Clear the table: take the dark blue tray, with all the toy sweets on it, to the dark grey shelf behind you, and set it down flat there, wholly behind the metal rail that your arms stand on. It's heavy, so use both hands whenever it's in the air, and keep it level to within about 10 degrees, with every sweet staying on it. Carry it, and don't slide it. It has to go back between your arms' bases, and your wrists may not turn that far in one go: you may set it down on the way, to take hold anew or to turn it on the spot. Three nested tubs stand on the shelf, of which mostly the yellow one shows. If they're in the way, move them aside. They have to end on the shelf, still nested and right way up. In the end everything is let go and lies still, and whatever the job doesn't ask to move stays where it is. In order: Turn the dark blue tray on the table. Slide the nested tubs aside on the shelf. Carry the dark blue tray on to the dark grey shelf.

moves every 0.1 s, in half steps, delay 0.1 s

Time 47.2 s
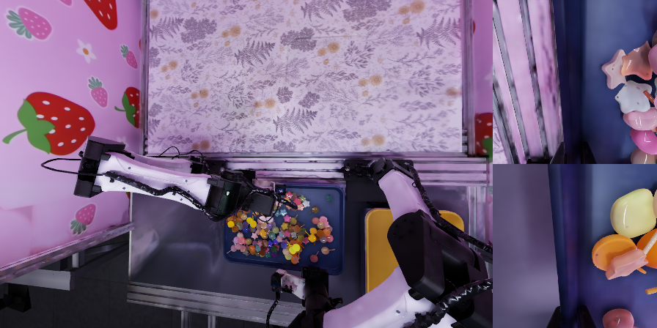C580 R521655163507600505502494600011 L474656228509600499495499400011

R479498429497502511490 L482516426497494517490
R480500412497502511490 L482518412497494517490
R483498436497500511490 L483516436497494517490
R484514446497500511490 L484532443498494516490
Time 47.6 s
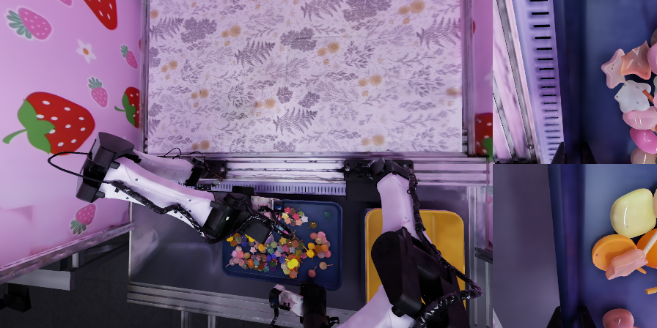C580 R520657151506600505503495600011 L473658216508600498494499400011

R487530449498500510490 L486548444498494516490
R484532449497500511490 L486550447498496516490
R484542460497502511490 L484560460498496516491
R484544474497500511490 L484566474498496516491
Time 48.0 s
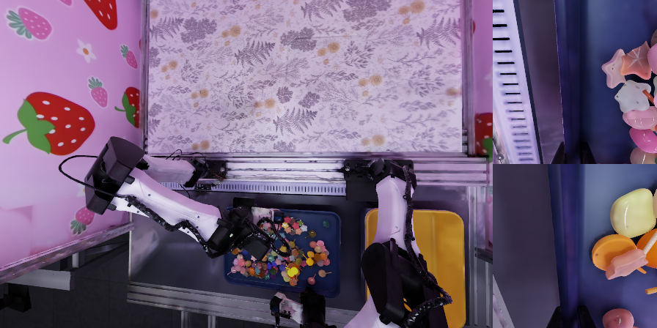C580 R521663144506600507501493600011 L473663209509600498497498400010

R481540480494502511490 L481564485500498517491
R478540485494502511490 L479562490500500517491
R478532491495502513490 L477554497501500518491
R476528492495502513490 L476548498501500518491
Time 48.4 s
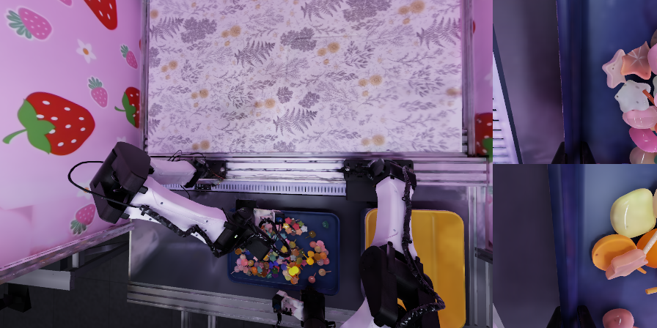C580 R522668143507600506501494600011 L474669208509600498497498400010

R476528492495502513490 L476546498501500518491
R476526492495502513490 L475546499501500518491
R477524497497502511514 L476540501502500517515
R480520500498500510514 L477534505504500516515
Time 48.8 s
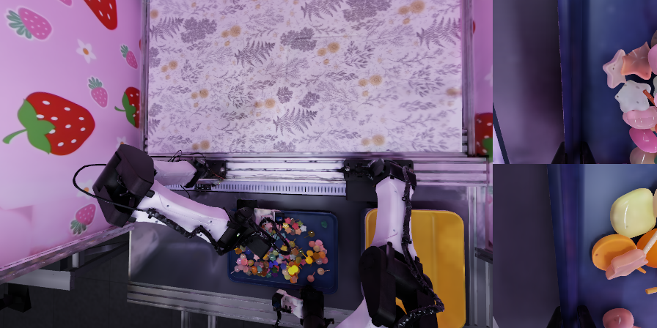C580 R521670142506600504504496600017 L474672207509599496496496400017

R482516504501498510513 L477530505504500516513
R480514502503494511500 L473530512505496520500
R479514504501492513500 L470530515505494523500
R479514504501490513500 L467532515504494524500
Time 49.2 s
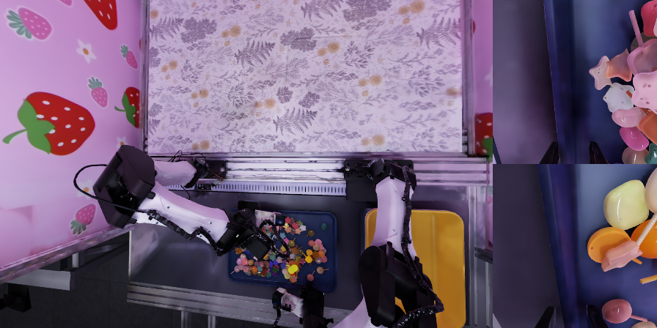C580 R521671142507600503506496600024 L475672206511599496494497400024

R482498504503490511500 L469512513504494521500
R482474501501492510500 L471488511502496517500
R482444501501492510500 L473458512502496517500
R486416500500494508500 L479430509502496514500
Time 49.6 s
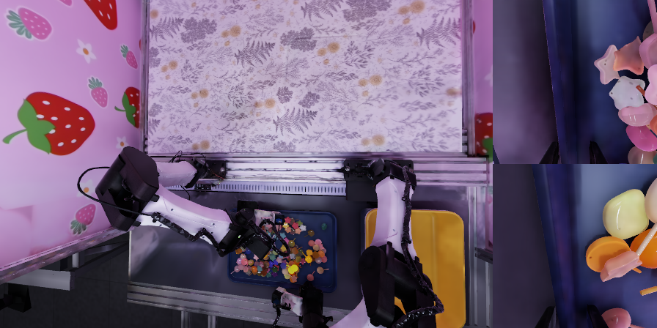C580 R520670142504600504505496600024 L472672207504600499494499400024

R490398501500494506500 L491404503498496507500
R496392510503496503500 L494396503498496504500
R500420514504496502500 L486428508501496507500
R504456521508496500500 L481462512503496509500
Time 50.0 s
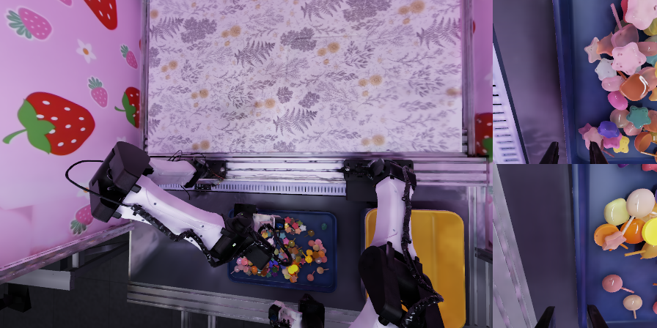C580 R518655139502600500504500600024 L473658206505600497494497400024

R508488526511496497500 L480486514504496510500
R504494518508496500500 L486492508501496507500
R500494511504496502500 L493490504498496504500
R496494507503496503500 L496490501497496503500
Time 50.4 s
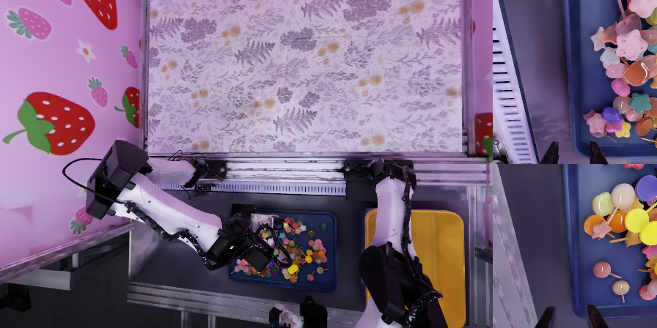C580 R519655141503600503504497600024 L471658207502600499494499400024

R497494506 L497490500
R498494504 L500492500
R497494500 L503494500
R499494499 L504496499
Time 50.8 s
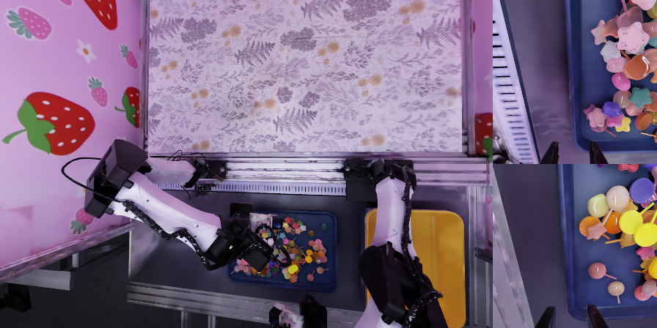C580 R519654142502600505503495600024 L470657207501600498495498400024

R499494499
R499494499
R500494497
R500494497
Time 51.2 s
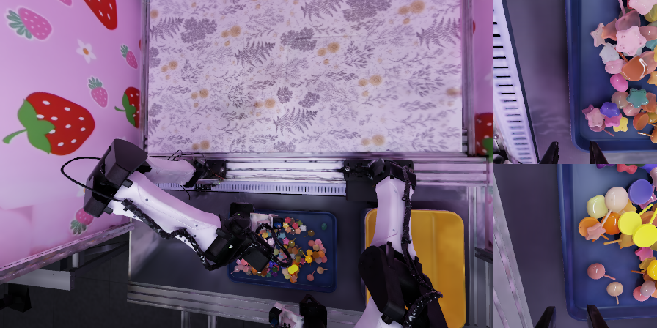C580 R519654142502600505502495600024 L471657207502600498496498400024

R500494497
R500494497
R500494497
R500494497
R499494499
R499496499
R499496499
R499496499
R499496499
R499496499
R499496499
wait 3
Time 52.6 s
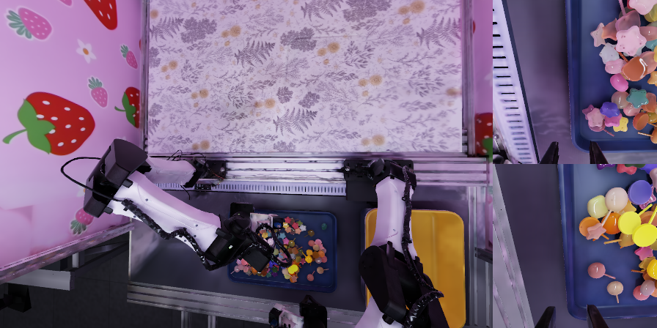C580 R519654142502600504502496600024 L471657207502600498496498400024

hold
hold
hold
hold
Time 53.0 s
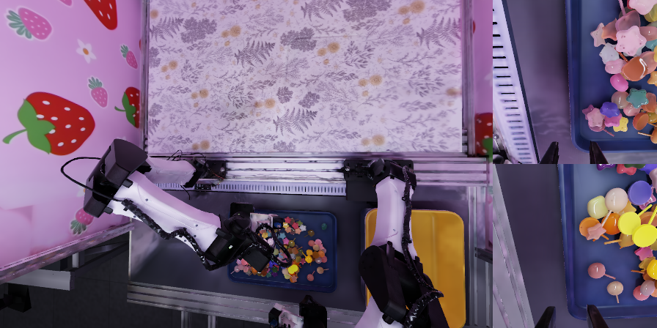C580 R519654142502600504502496600024 L471657207502600498496498400024

hold
hold
hold
hold
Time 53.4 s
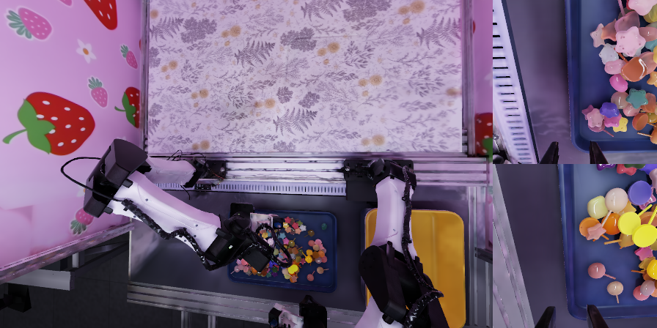C580 R519654142502600504502496600024 L471657207502600497496498400024

hold
hold
hold
hold
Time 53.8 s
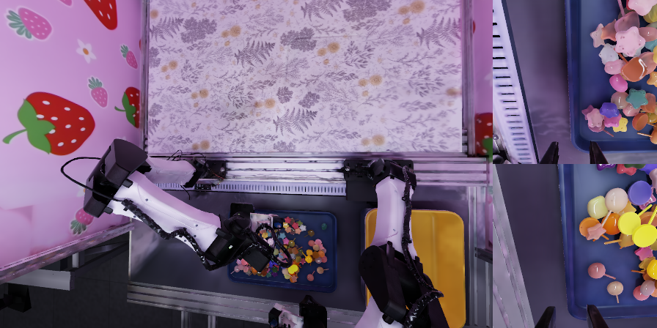C580 R519654142502600504502496600024 L471657207502600497496497400024

done
